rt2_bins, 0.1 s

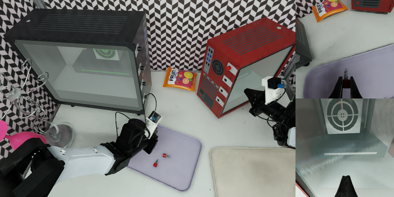R 489 -322 152, 86 51 -11, 51 -86 -2, 0. L 358 42 72, 70 -43 -58, -59 -80 -12, 13. Camera 2 -2 725, 62 9 -78, 5 -100 -8

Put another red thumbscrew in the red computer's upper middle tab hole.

0 128 128 128 128 128 128 255 130 123 132 132 125 126 238
